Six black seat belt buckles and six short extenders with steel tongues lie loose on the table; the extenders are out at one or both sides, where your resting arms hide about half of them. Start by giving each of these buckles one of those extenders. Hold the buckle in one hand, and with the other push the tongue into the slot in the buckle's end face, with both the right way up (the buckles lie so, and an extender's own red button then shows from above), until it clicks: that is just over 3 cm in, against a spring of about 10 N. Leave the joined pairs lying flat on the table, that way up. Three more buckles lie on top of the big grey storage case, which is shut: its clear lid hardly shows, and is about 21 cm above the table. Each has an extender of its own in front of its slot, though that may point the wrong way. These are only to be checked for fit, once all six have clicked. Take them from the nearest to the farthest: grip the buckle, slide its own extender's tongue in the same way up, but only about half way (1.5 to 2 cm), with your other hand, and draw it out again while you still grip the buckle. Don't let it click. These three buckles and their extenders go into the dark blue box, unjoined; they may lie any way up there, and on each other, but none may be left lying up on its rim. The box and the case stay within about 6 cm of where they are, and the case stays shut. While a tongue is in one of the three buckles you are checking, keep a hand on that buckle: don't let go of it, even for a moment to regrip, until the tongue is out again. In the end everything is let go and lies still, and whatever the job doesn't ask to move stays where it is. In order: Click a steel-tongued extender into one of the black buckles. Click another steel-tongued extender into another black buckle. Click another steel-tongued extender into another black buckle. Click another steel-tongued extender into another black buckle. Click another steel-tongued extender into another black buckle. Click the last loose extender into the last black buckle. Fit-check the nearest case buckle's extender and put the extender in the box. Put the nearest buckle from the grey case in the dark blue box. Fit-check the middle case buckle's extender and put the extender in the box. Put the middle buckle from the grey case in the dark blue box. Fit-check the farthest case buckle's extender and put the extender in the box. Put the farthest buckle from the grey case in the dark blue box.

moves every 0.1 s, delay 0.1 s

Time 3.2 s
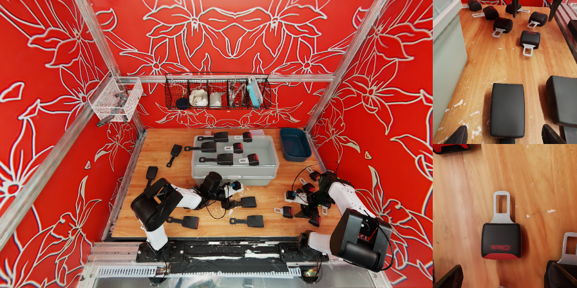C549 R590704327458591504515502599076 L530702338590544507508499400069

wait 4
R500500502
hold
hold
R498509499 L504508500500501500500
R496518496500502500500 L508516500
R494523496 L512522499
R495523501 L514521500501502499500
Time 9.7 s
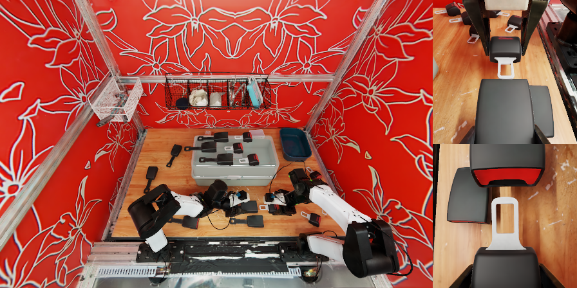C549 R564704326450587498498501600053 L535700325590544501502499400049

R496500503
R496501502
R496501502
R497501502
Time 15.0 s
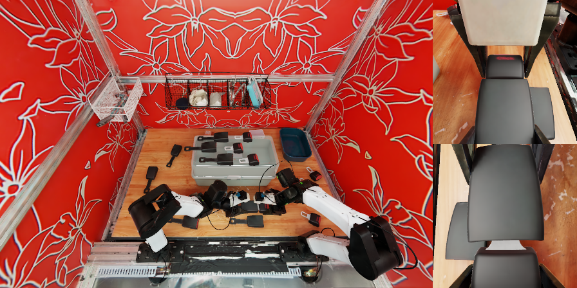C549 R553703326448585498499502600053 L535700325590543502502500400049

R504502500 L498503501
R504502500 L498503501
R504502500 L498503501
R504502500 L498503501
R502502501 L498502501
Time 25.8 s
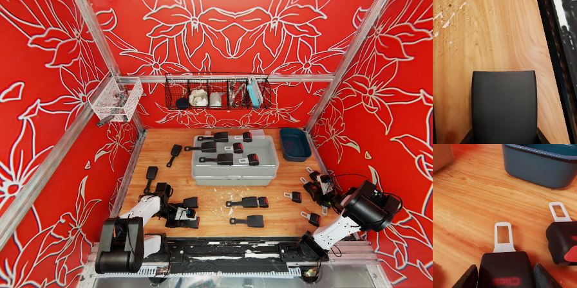C549 R625711361464547580591498542049 L466716314557582494486502401048

R495449499500497495490 L501470510505500501490
R475443496504487493490 L503465508503500500490
R455446490505477491490 L504463505
R437459479502471494490 L511463507500498499490
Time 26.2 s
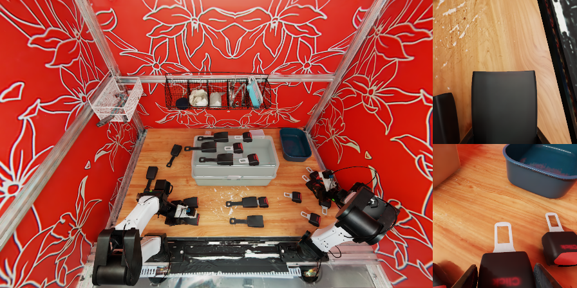C549 R620699359462551577587493548049 L466709316556583497485507401048

R430467470499468496490 L518463510500497499490
R427474463497468499490 L525465513498495499490
R426476459495469501490 L528467518497493499490
R423480459495470503490 L532468523498491499490
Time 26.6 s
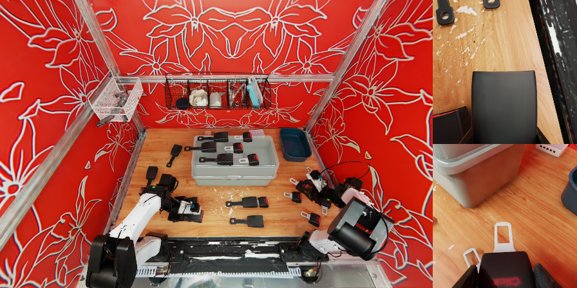C549 R601694351444555561571494571049 L472701317556583495483505401048

R422481462495470505490 L534470527498490499490
R424481470497472505490 L536468531500490498490
R428480476498474506490 L538466535502489498490
R434473486502477506490 L539463536504489498490
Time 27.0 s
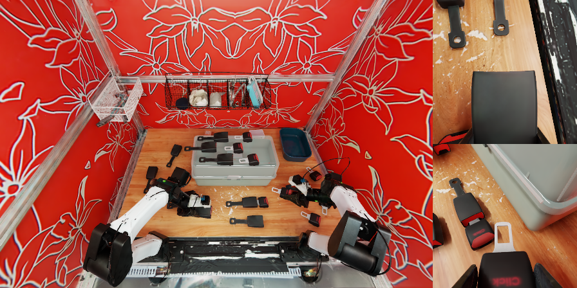C549 R577690341426557535542499591049 L482696320556583491487498401048

R437467495505480506490 L539463536505489497490
R436467502504480507490 L538463535505490497490
R434468507504480508490 L536465535505490497490
R436473507503483508490 L532467532506491497490
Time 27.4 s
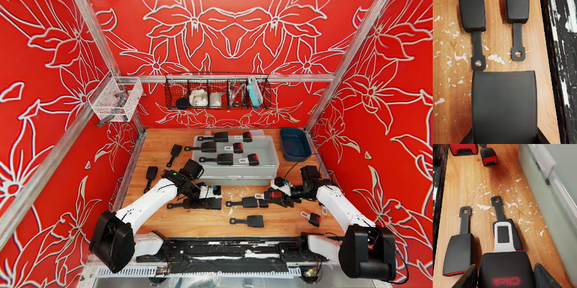C549 R553685335417556508511503599049 L495688327555583493494496400048

R439480504502487508490 L528469529506492497490
R455482504503493507490 L520478523505494497490
R469483508504498506490 L515485519504495498490
R483483512505501505490 L510488516504496498490
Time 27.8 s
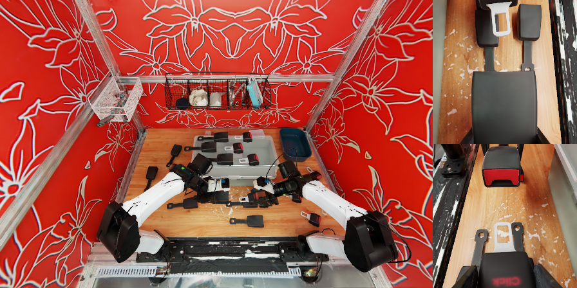C549 R538685333416554495498507600049 L501686330555584495499494400048

R490484511505502505490 L509485515506497498490
R493485508504501504490 L508482515507498496490
R494485506505500504490 L508481516508499496490
R494486504505499504490 L508481516508499496490
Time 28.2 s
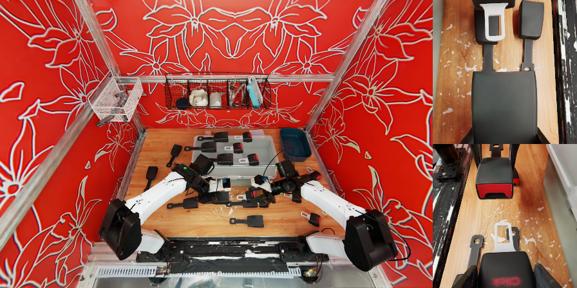C549 R537685334416553497501507600049 L501687330553585494501492400048

R494485504505499504490 L508481516508499496490
R495486504505499504490 L507484514507499496490
R496487503504499504490 L504490509505499497490
R497488502504499503490 L502495504503500498490
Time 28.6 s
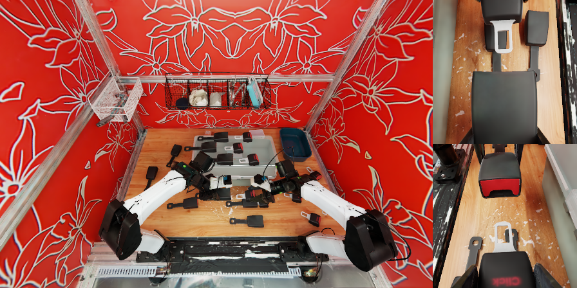C549 R536684335415552498501505600049 L503683333556583499501498400048

R497491501503499503490 L500497502
R498494499 L500498501
R499498499 L500498501
L500498500
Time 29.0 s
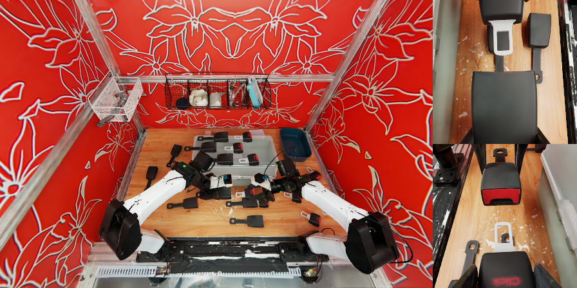C549 R535681336414551499500502600049 L503683334556583500501499400048

hold
hold
hold
hold
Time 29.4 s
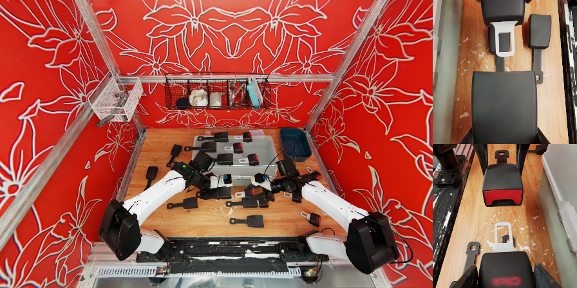C549 R535681335413550499500502600049 L503682334556583500501499400048

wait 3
R504498500499501501490
R507494500499502502490 L500501500499501501490
R509490500499504503490 L499500500
R510487500500505504490
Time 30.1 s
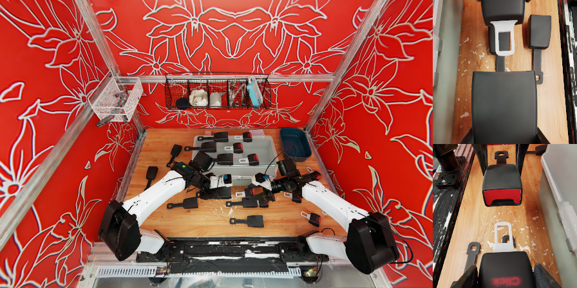C549 R536680336413549500501502600049 L503682334557582500501500400048

R502490498500503503490
R494496497498502502490
R492502497497502501490
R492504498497502500490
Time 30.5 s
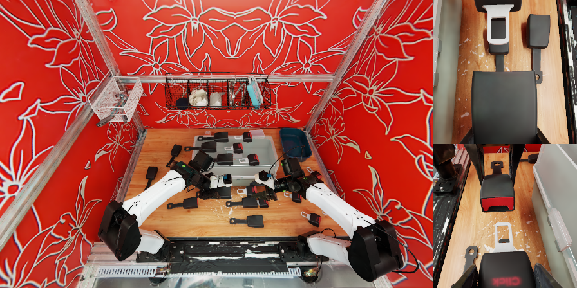C549 R536676336411546503503501600049 L503681334556583500500500400048

R496505499498502499490 L500503500
R499505500 L500502500
R501506501
R501507501
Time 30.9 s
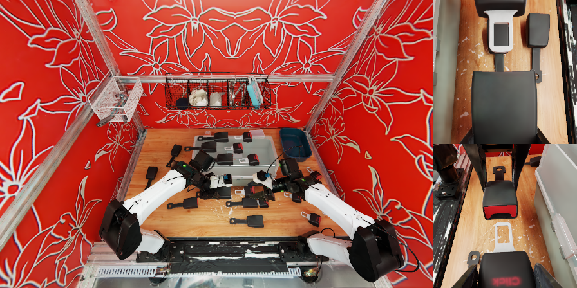C549 R535676336411545502503502600049 L503682334556583499500499400048

R502507500
R502507500
R502507500
R501505500
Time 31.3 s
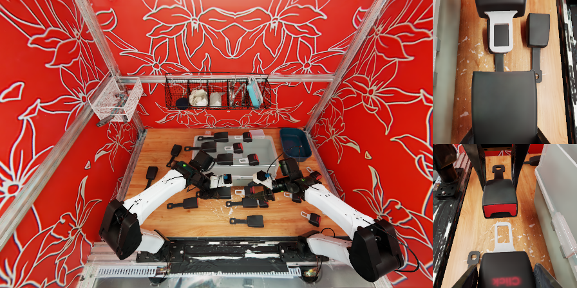C549 R535677336411545503504503600049 L503682334556583499500499400048

R500502501
hold
hold
hold
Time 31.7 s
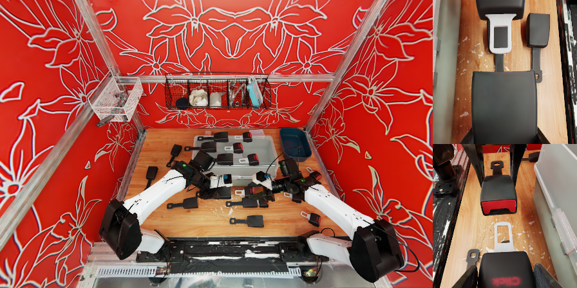C549 R535678336412546503505503600049 L503682334556583499500499400048

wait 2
R498499499
R496499499
R495499498
R495500499
R495500499
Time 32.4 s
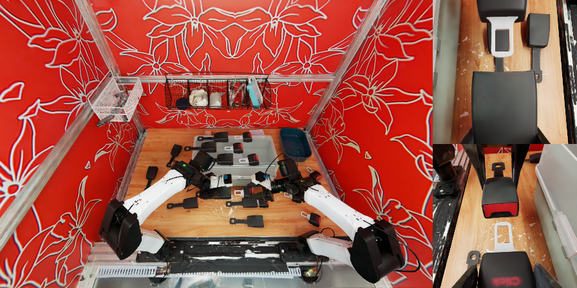C549 R533677335411546503504502600049 L503682334556583499500499400048

R495501499
R495501500
R495501501
R495500501
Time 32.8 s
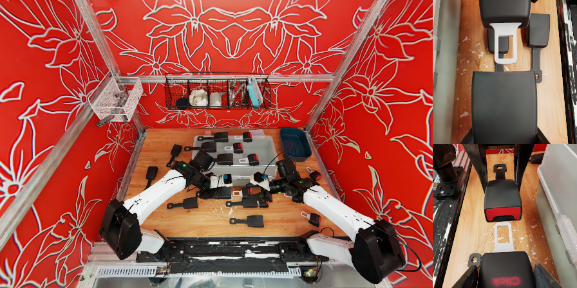C549 R532677335411546503504502600049 L503682334556583499500499400048

R495501501
R496501502
R497502502
R497501502
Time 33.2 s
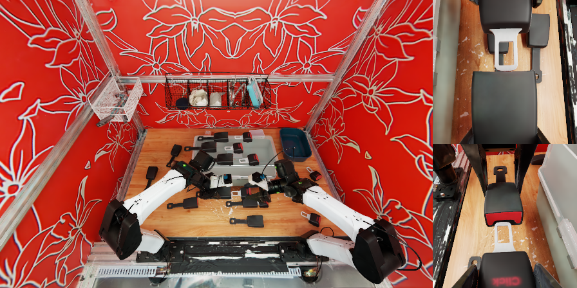C549 R530677335411546503505502600049 L503682334556583499500499400048

R496502502
R496502501
R496503502
R497502502
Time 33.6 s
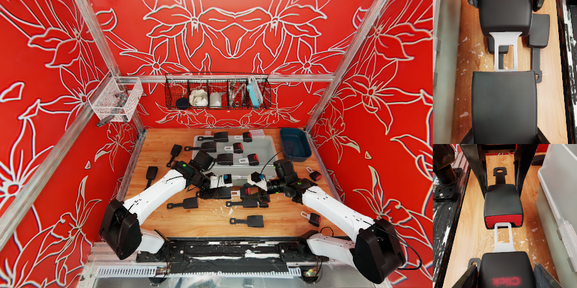C549 R529677334411546503505502600049 L503682334556583499500499400048

R498502502
R499502502
R499502502
R499502502
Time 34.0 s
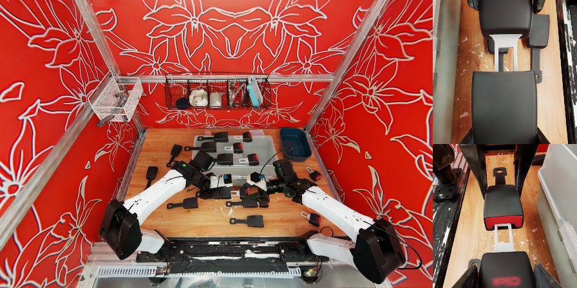C549 R529677334411546503505502600049 L503682334556583499500499400048

R499502502
R499502502
R500502501
hold
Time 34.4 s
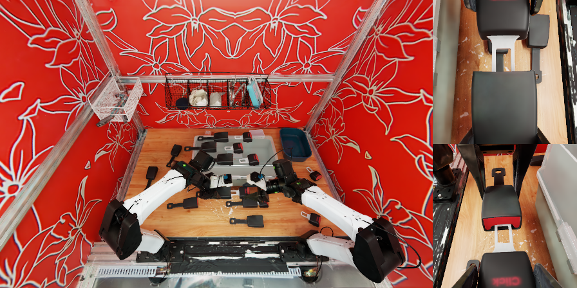C549 R529677335411546504505502600049 L503682334556583499500499400048

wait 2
R497501499
R493501499
R488501499
R485500500
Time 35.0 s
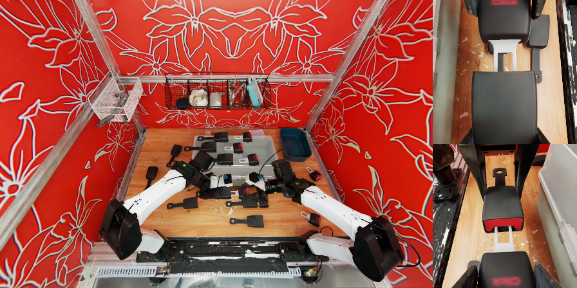C549 R527677335412546503504502600049 L503682334556583499500499400048

R482499500
R480499500
R478497501 L503499502
R477496501 L505498503502501498490
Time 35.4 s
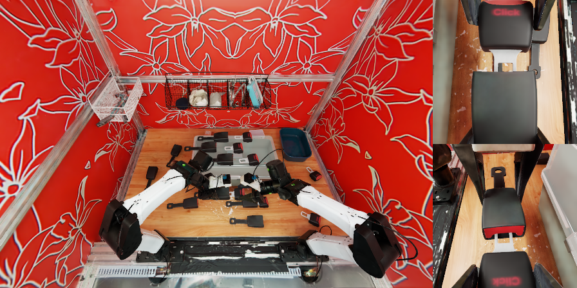C549 R522679334413548503505503600049 L500683333553585498502497400048

R482494501 L508496503503502497490
R487492501 L511494503503502495490
R491491501 L511493503503502494490
R493491500 L511493502503502494490
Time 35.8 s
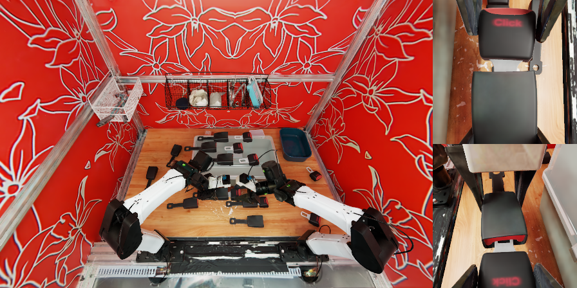C549 R519679335413548505507503600049 L500683334552586499502498400048

R494492499 L508494501502502496490
R494492499 L507495501501502496490
R502493499 L507495501501502496490
R509493499 L507495501501502496490
R513493499 L507495501501502496490
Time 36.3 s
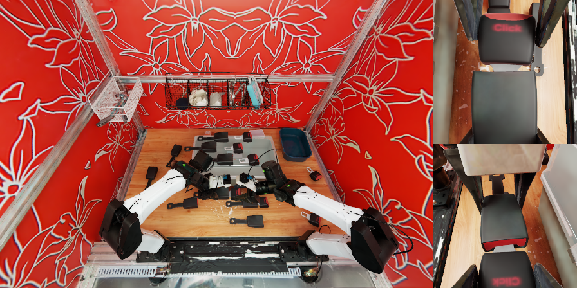C549 R519679335412548505507503600049 L501683334552585500502498400048

R515494498 L506496499500502497490
R511496496 L502498497
R507498495 L498500496
R505499495 L496501497
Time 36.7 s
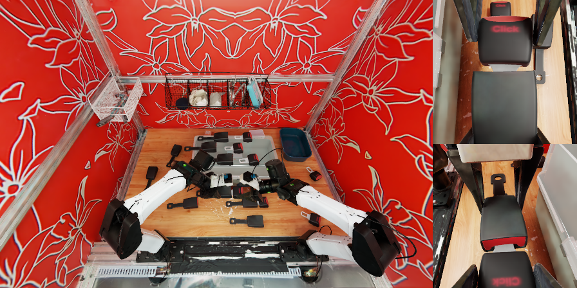C549 R522678336412546505507502600049 L503682335556583500500500400048

R505499496 L496501497
R505499496 L496501498
R505499497 L496501498
R504500498 L495502499
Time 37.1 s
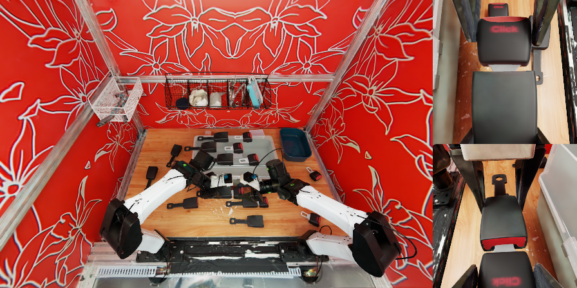C549 R522677335411546504506502600049 L504681334557582499500499400048

R503501498 L495503500
R502502499 L494504500500498503490
R502502500 L495504501500498503490
R501501500 L495503502501498502490
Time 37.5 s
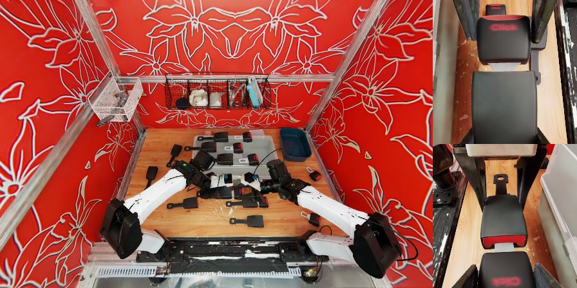C549 R523677334411546503504502600049 L504681334557582498499498400048

R501501500 L496503502501498502490
L496503502
R501501501499501499526 L496503502
R501501500499500499526 L496503502
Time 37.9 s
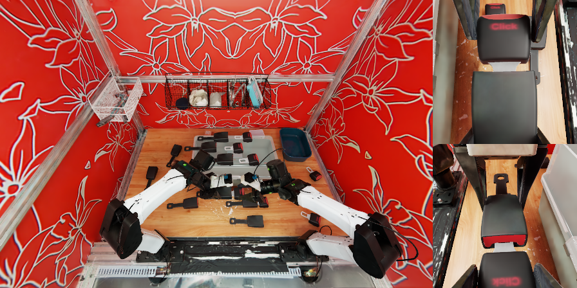C549 R523677334411546503504502600050 L504681334557582498499498400048

R500501500499500499523 L496503502
R499498503 L496503500
R498496504 L496503498
R498497504 L497503497
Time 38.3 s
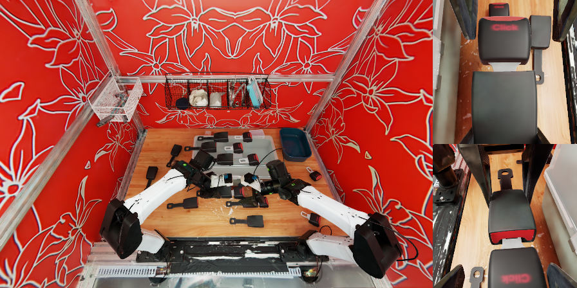C549 R523678333412547502504504600073 L503681335556583500500500400048

R503497503 L497502497
R507496502 L498502496
R512494501 L487504496
R516491498 L477506496499499500490
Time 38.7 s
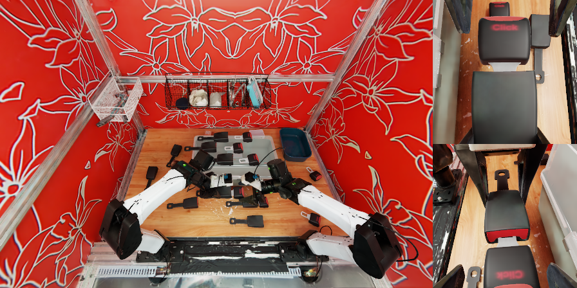C549 R525677335412548503506503600073 L503682334556583500500500400048

R521489496501499500500 L457509495501499499490
R525489495 L444510493502500497490
R529496494499499497500 L439510490503502496490
R532503494497498495500 L442509488503505495490
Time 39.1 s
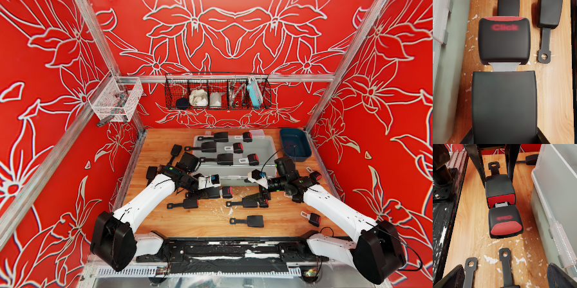C549 R533674337413548507508501600073 L484685335555583508510503401048

R535510493496498493500 L449509486502506494490
R537514493496498492500 L454509485502505494490
R538520492495498491500 L458509485502503493490
R538523492494498491500 L461507486502501492490
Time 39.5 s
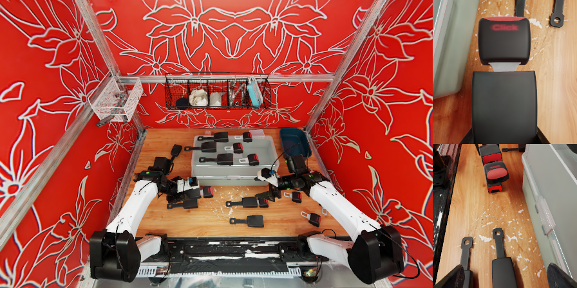C549 R545676339417555510512500599073 L464689335555582516516508402048

R538523492495498490500 L463506488502497491490
R538523493495498490500 L464506489502495490490
R539523493496498489500 L466508492503490489490
R540524493495499488500 L467509495502486488490
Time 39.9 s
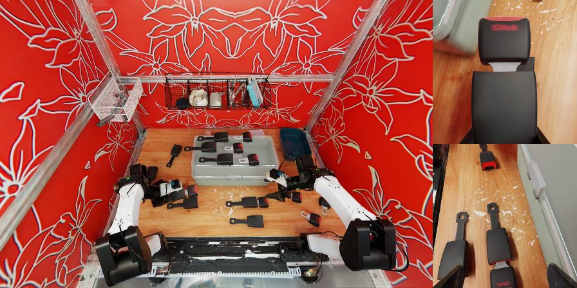C549 R557682341422562511514501599073 L447691335553580529530514406048

R540524493495499488500 L473510505502482488490
R540523493495499488500 L478508516502479488490
R540523493494499488500 L488507530501478489490
R540523493494499488500 L495506539498476489490
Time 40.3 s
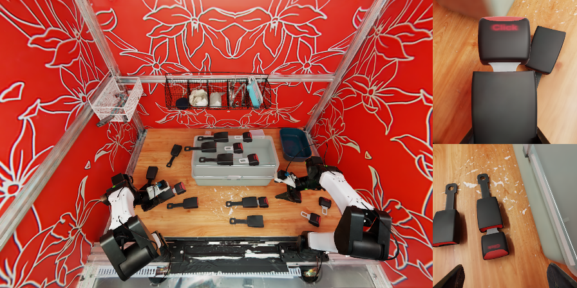C549 R571688343430571512517500599073 L435695338547578542550516415048

R539523493493499488500 L503507550495474489490
R539523493493499488500 L509508557493473491490
R539523493493499488500 L513510564491472493490
R539523492493500489500 L513510569489471496490
